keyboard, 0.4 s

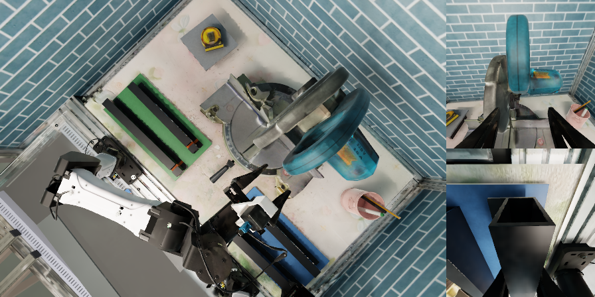R 219 836 -436, -13 99 9, -69 -2 -72, 30. L 99 471 -44, 76 7 64, 65 2 -76, 64. Camera 909, 0 100 5, 100 0 0

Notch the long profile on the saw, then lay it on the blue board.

R> f1 x30
